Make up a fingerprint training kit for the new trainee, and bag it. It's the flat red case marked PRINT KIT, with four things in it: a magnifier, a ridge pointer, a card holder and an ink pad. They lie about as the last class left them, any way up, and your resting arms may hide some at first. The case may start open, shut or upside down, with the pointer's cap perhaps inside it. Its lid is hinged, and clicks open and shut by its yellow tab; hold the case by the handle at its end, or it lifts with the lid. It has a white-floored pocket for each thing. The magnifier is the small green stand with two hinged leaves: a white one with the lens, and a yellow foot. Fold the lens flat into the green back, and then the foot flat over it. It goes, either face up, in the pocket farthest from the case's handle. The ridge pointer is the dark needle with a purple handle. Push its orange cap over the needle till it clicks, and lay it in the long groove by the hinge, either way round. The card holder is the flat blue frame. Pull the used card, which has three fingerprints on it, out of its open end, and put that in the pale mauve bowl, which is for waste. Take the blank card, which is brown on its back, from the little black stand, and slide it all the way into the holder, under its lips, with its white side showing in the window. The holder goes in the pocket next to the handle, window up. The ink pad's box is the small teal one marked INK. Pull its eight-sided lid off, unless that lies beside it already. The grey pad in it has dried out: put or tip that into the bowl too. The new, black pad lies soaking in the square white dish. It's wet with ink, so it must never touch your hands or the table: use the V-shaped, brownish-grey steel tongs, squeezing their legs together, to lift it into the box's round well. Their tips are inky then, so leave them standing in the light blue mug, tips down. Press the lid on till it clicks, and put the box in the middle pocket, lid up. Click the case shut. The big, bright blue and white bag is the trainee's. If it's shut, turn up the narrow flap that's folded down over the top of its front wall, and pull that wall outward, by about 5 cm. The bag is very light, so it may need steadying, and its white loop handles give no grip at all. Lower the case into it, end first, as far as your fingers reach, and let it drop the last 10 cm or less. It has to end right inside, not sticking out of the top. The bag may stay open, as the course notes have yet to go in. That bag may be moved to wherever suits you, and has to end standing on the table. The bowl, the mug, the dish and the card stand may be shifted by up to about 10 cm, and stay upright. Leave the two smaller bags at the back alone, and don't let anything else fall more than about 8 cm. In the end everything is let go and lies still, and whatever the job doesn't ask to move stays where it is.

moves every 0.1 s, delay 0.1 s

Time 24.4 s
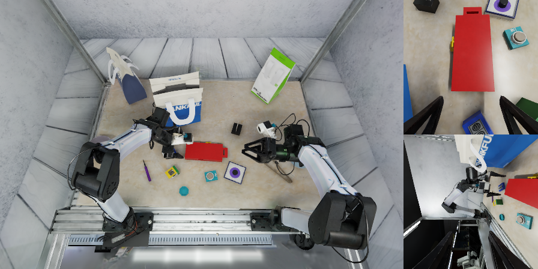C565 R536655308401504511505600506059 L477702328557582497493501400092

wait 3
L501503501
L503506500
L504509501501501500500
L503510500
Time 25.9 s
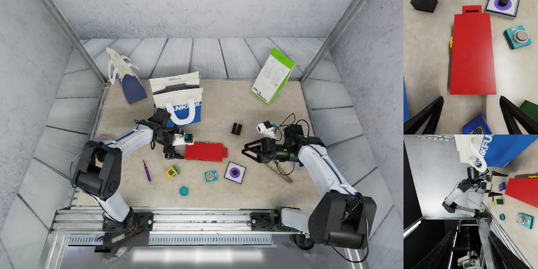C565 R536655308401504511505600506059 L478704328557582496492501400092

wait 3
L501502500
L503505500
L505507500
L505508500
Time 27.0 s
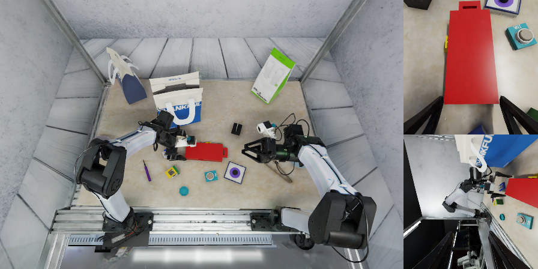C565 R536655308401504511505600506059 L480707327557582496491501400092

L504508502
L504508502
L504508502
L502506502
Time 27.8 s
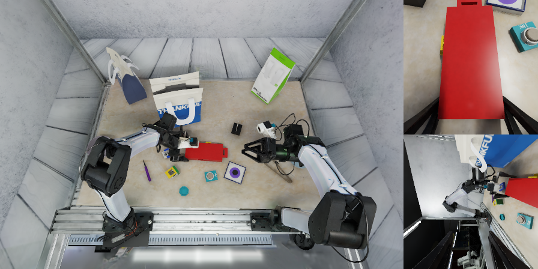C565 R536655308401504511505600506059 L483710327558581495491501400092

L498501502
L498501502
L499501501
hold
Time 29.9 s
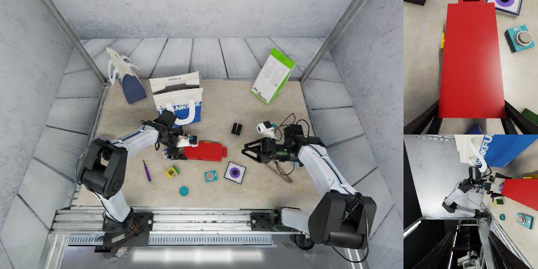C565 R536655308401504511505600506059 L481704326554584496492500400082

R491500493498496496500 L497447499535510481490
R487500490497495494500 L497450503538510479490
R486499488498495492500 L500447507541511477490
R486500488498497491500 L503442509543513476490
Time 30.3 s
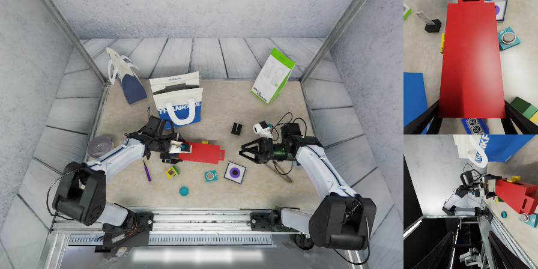C565 R532654306400505506506600504059 L477696322563577513487527405082

R487505489496498490500 L505438509545514475490
R487508490495499491500 L504436508546515475490
R487509492494501491500 L503435505547515475490
R487510492495502492500 L502433503547515476490
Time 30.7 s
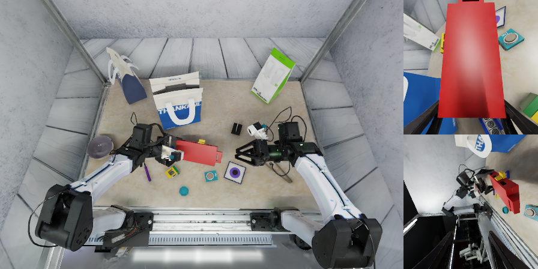C565 R528652302401511501511599502059 L475689322574561528486555418082

R487507493496503493500 L501431501548515476490
R487505495497504495500 L502435500544514479490
R487505497497505497500 L502439499539513482490
R487505497498506498500 L502443497535512485490
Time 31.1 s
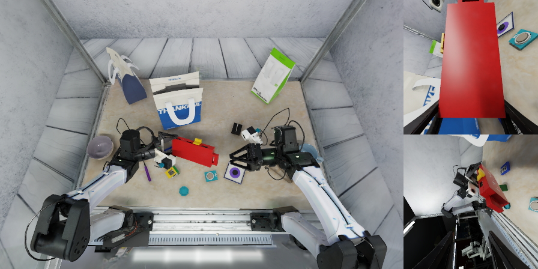C565 R522653297401515497516599496059 L473679323587532538494583444082

R486502499499507499500 L500447495533511486490
R486500500499508501500 L498453493530510487490
R486498501499508503500 L497458493528509487490
R486497501499509506500 L497460493527508488490
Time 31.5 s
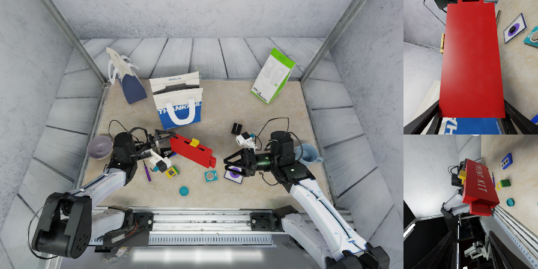C565 R517654293401515497516598491059 L473670323592513537501594466082

R486495502499509508500 L496459492527508489490
R491494505501508507500 L497463492522506492490
R496491509503508505500 L497469493517504494490
R500490511505507504500 L498476493512502496490
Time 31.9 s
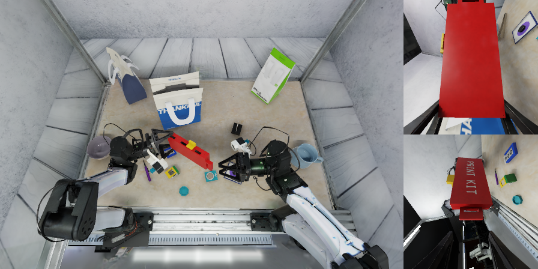C565 R513655290401511498511598485059 L472664323595499532507598482082

R501494508505506502500 L497483495508501497490
R501497506505505502500 L497487497505500498490
R501499506505505501500 L497489499504500498490
R501500505504504501500 L497491499503499499490
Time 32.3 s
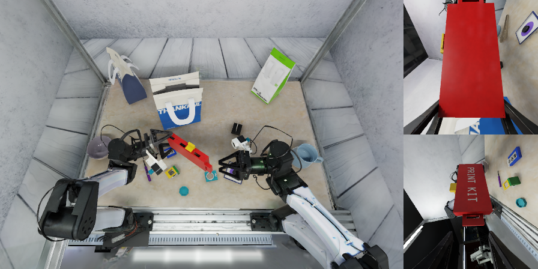C565 R513653292400509501508599486059 L472661321595495530509599488082

R501500503503503500500 L498493499
R501500502 L499495500
L499496500
hold
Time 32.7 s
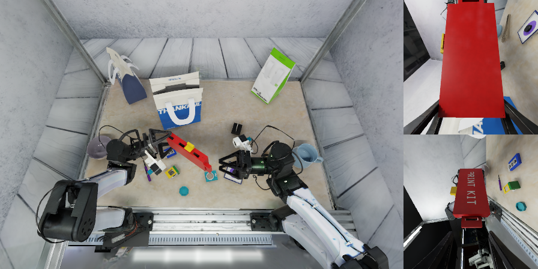C565 R513652293400508505508599489059 L472659321595494530510599490082

hold
hold
hold
hold
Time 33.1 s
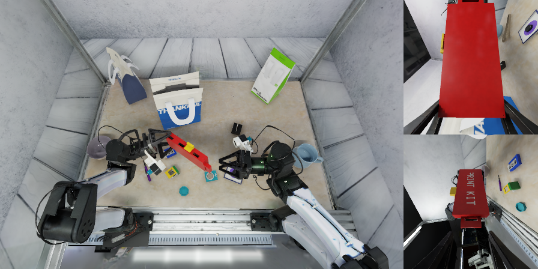C565 R513652293400508505508599490059 L471659321595493530510599491082

hold
hold
hold
hold
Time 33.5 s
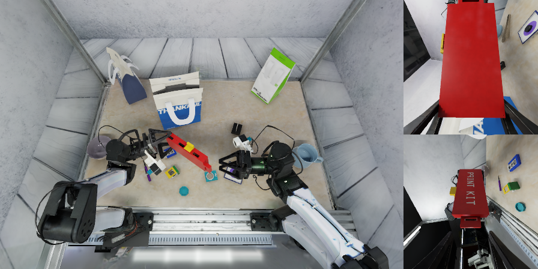C565 R513653293400508505508599490059 L471659321595494530510599490082

hold
hold
R492500496500499501500
R487499493
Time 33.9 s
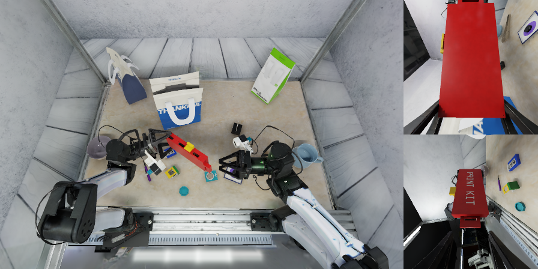C565 R513653293400509505508599489059 L471659321595494530510599490082

R485499493499498501500
R486498497
R488497501
R488497502
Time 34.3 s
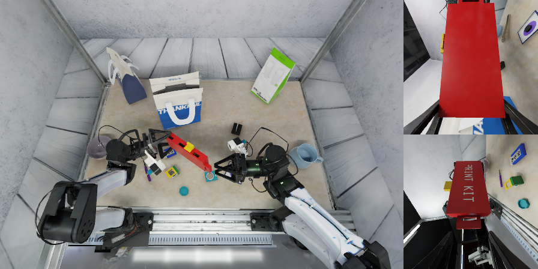C565 R509654289400509501509599489059 L471659321595494530510599490082

R492496503501502502500
R492496504501502502500
R492496504501502502500
R490497503
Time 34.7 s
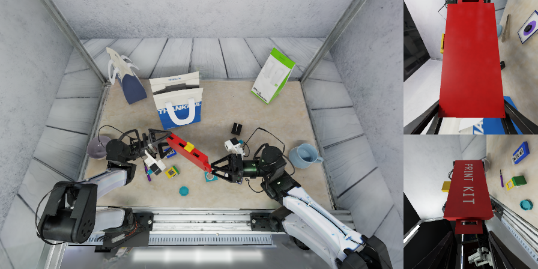C565 R507654289400509501509599489059 L471659321595494530509599490082

R491497502
R493495503
R496495503
R498495503
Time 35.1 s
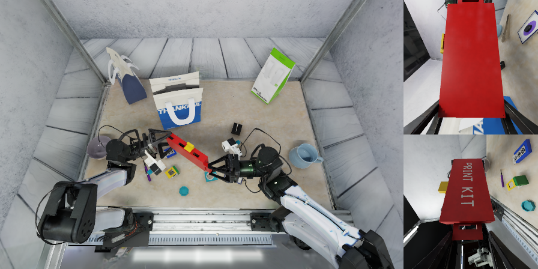C565 R504654289400509501509599489059 L471659321595494530509599490082

R498495502
R498495502
R498495502
R499496502
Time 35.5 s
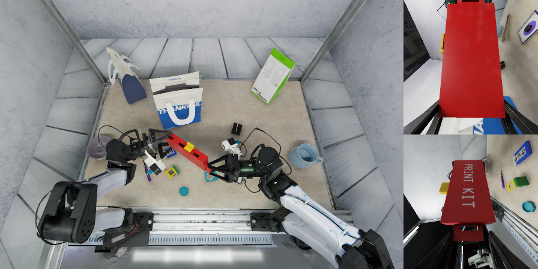C565 R504654290400508501508599489059 L471659321595494530509599490082

R499497501
R499497501
hold
hold
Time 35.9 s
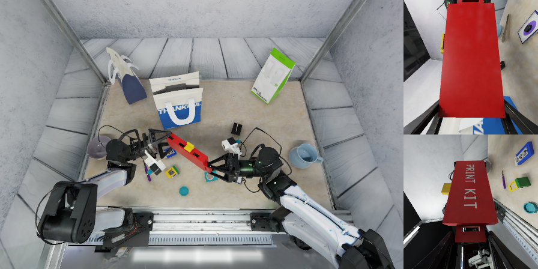C565 R504653290400507502507599489059 L471659321595494530509599490082

R500499500500500500460
R500498500500500500460
R500499500500500500460
R500499500500500500460
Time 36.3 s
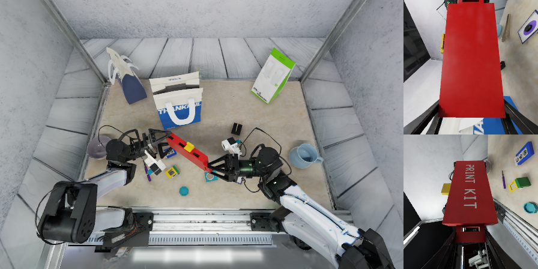C565 R504653290400507502507599489046 L471659321595494530509599491082

R500499500500500500460
hold
hold
hold
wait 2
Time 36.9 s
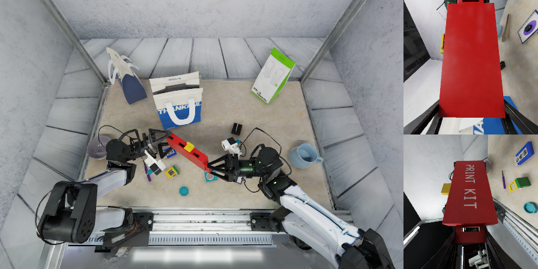C565 R504653290400507502507599489046 L471659321595494530509599491082

hold
hold
hold
hold
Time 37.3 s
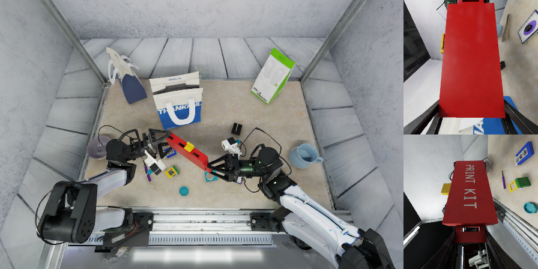C565 R504653290400507502507599489046 L471659321595494530509599491082

L500500500500500499514
L500500500500500499510
L500500500500500500509
L501503499
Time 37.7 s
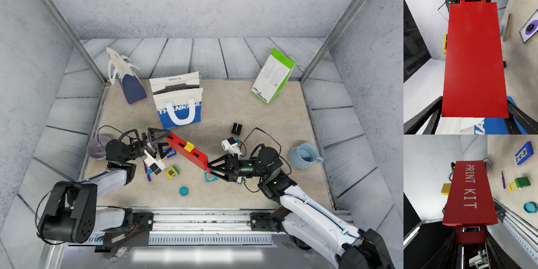C565 R504653290400508502507599488046 L471658321595493530510599491091

L501503499
L501503499
L501503499
L501503499
L501503499
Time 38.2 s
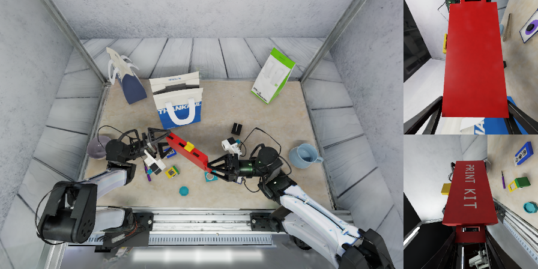C565 R504654290400508502508599488046 L471659321595493530510599491091

L501502499
hold
L490502496
R500498500 L479502493
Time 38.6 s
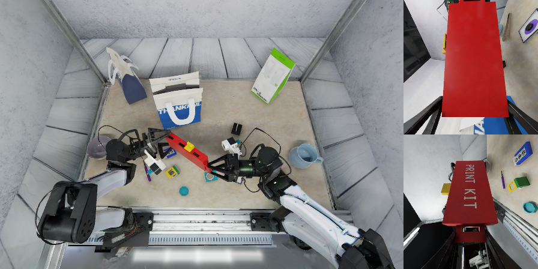C565 R504654290400508502508599488046 L471659321595493530510599491091

L470503489
L468503483
L480503483499504499500
R500498500 L492504484498505500500
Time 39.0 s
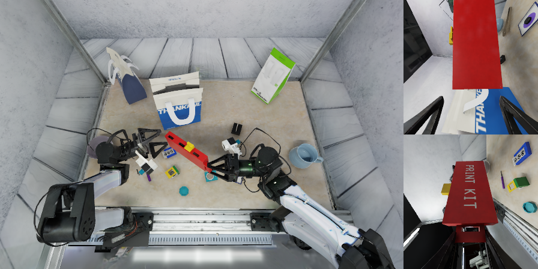C565 R504654290400508503508599487046 L462659322594493535510599493091

R504491505509501498490 L508509485492500496500
R508486510516501495490 L515515487484493493500
R512478515525501491490 L520517489479487490494
R515473519531500488490 L520516494477482489494
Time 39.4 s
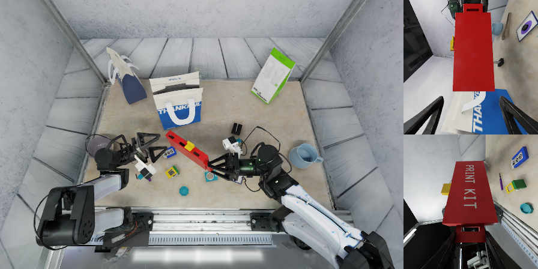C565 R504652292401512504511599493046 L464660317593492535513599489090

R517476517533498485490 L517519501475478488493
R519483515532496483490 L514523505473476488500
R519490515531494482490 L512524507472474488494
R519493515529492481490 L510524507472473488500
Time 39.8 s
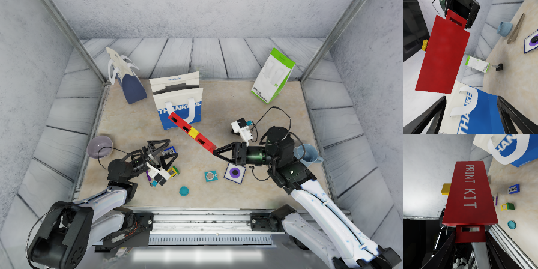C565 R509640300403521512523594526046 L473662313587490548525593474082

R519494514528490481490 L508524507473472488495
R520492512529488481490 L505526508473472489500
R520501511528486482490 L503526509473471489494
R519510510526485483490 L502525508474471489500
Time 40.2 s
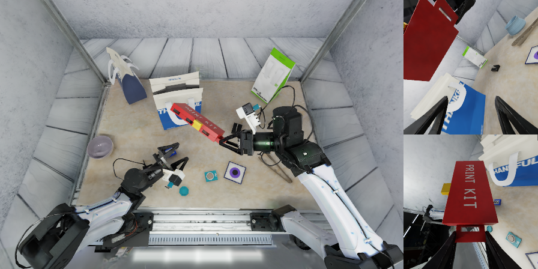C565 R515634308407534516537575554046 L481666311576496564539582459076

R517535508521484485490 L503523508475471488494
R516553507519484487490 L505520509476471488500
R515563506517484489490 L506517508477471487495
R514569506516484491490 L505517506478471487500
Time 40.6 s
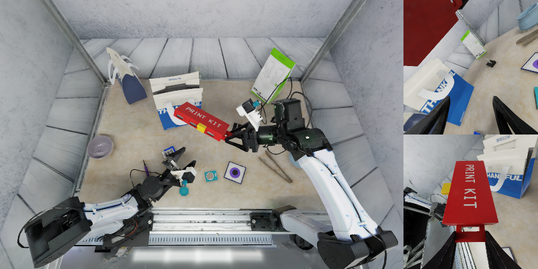C565 R521641313412545515540553575046 L488672310561507579555568451069

R513568507516483492490 L505520503477472488494
R512565509518483494490 L505522502477473489500
R511558510518483496490 L506524500477474489494
R510554508517484497490 L507527498477474490500
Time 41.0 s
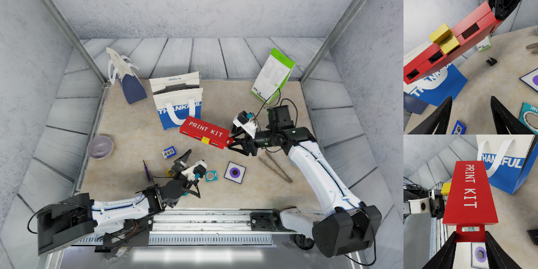C565 R526663317416553511534537586046 L494674309544518588573550453062

R508549507515484498490 L507530496477475491495
R508548505513485499490 L506530495477475491500
R508547503511485500490 L505531494478476492494
R508548502509486500490 L504531493478476492500
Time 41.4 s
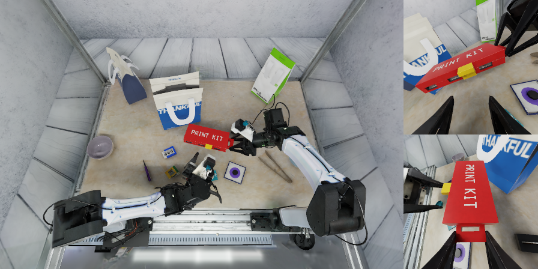C565 R529678322419557509524519595046 L502677308529534590587531461056

R508547500508486501490 L504532491478476493494
R508547499508486501490 L504532490478476493500
R508547498507486502490 L503531489478477494495
R508547497506486502490 L503532488477478494500
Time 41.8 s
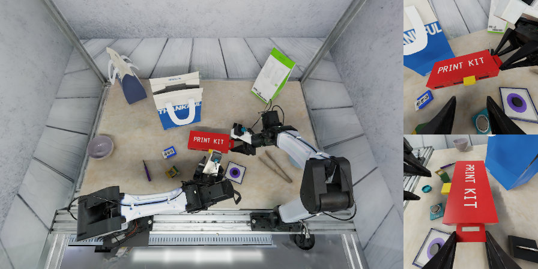C565 R532692327420560507512505599046 L509682307515550585596514475049

R505533492502490503490 L504532486476479494494
R501517489499493504490 L505532485476479494500
R498503487497496505490 L499528487482484498500
R498500485494498505490 L491524490488490501500
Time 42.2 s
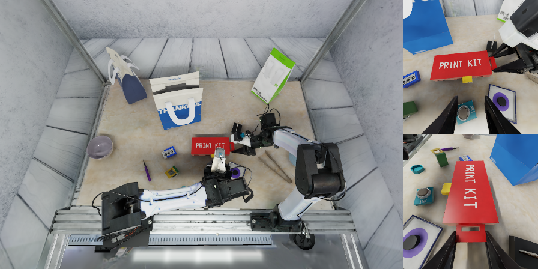C565 R534702329422562505502495600046 L515686305507565576600499492043

R498500484492499505490 L486520492492494504500
R498501483490500505490 L488516494495497505500
R498500484490500505490 L491514495497498505500
R497500486491500505490 L492513496497499504500
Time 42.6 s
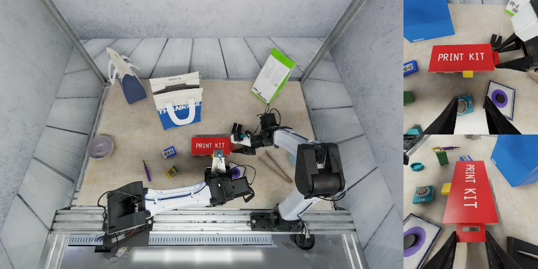C565 R535702329421562505501493600046 L514688303503570571600497498043

R497500488493500505490 L494511498498499504500
R497500492495500504490 L495509499499499503500
R498501496497500503490 L496507499
L497504500
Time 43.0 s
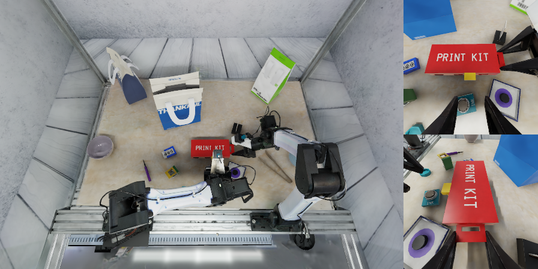C565 R534702325419559501501499600046 L513690303501571570600499500043

L498502500
hold
hold
hold
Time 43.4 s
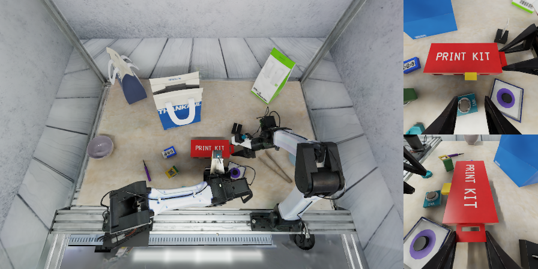C565 R534702325418558500501501600046 L513691303500572570600501500043

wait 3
R501508501
R501517501500501499490
R502525501 L500505503
R502527500 L500511505
R501519501 L501511505
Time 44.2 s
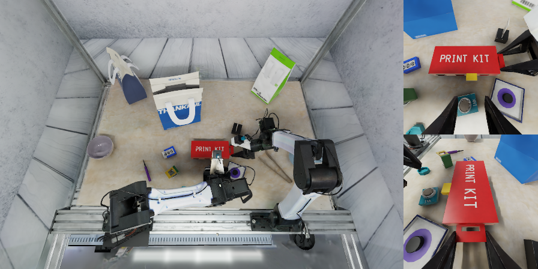C565 R534707325418558500501501600046 L512692303500572570600501500043

R501513502 L502512505
R500509502 L503511507
R501509501 L501511508
R501508499 L501508507
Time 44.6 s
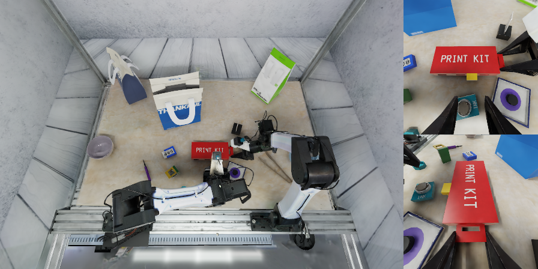C565 R534711326418558501502500600046 L512696303500572570600501500043

R501505499 L501506506
R501505499 L502506506
R501506498 L501508506
R501505498 L500510507
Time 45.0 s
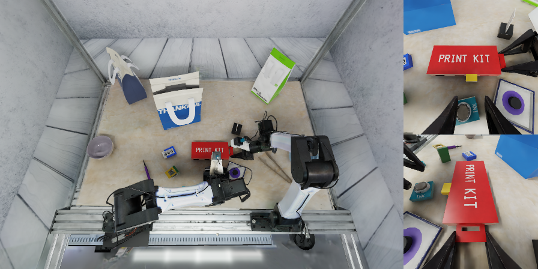C565 R534711326418557501502500600046 L512698304500571570600500500043

R501506498 L500508506
R501505498 L501505505
R501505498 L502502504
R501505498 L501501503
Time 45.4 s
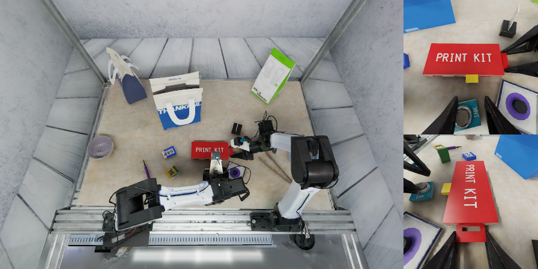C565 R534711326418557502502500600046 L512701305500571570600501500043

R502505498 L501501503
R502505498 L500501503
R502505499 L500501503
R502505498 L500500502
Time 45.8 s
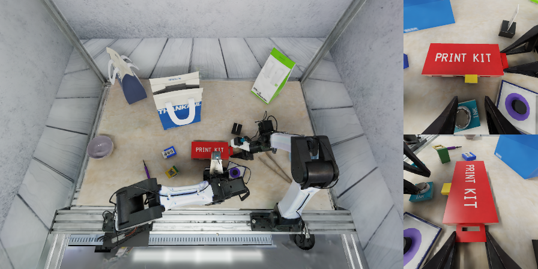C565 R534711326418557502502500600046 L512701305500571570600501500043

R502505499
R502505499
R502505499
R502505499 L500504507500501501500
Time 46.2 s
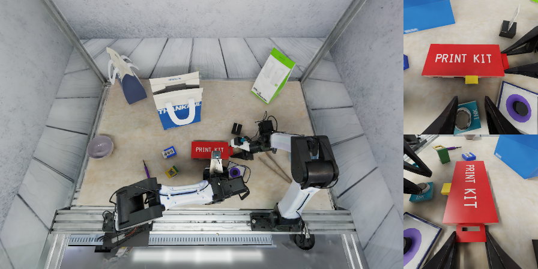C565 R534711326417556502502500600046 L512701306500571570600501499043

R502505499 L500507513
R502505499 L500509516
R503505499 L500509514500501501500
R503505499 L502506507
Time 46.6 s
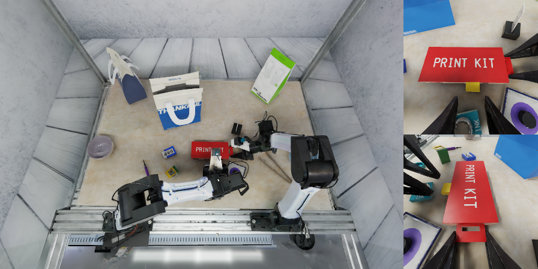C565 R534711326417556502502500600046 L512703310499571570600502500043

R503505499 L502506504
R502505499 L502506504
R502505499 L501507506
R502505499 L500508506
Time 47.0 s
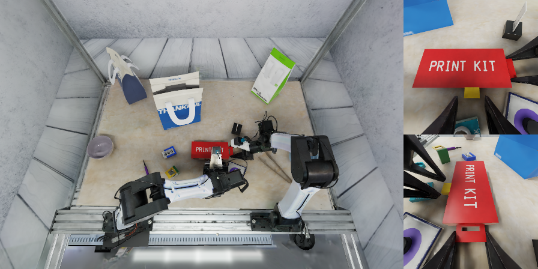C565 R534711326417556502502500600046 L512704312499571571600503499043

R502505499 L500508506
R502505499 L501506504
R503505499 L501504501
R503505499 L501502500
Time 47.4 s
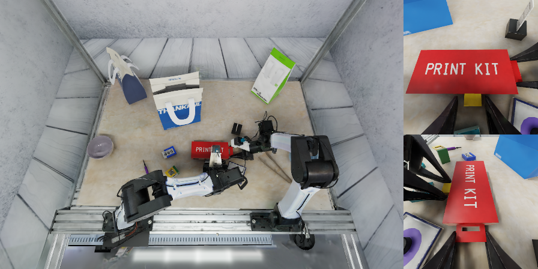C565 R534711326417556502502500600046 L512706314499571571600503499043

R503505499
R502505499
R502505499
R502505499
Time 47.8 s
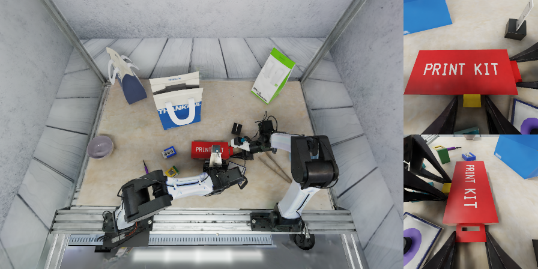C565 R534711326417556502502500600046 L512707314499571571600503498043

R502505499
R503505499
R503505499 L501499499500500500479
R503505499 L500499500500500500479
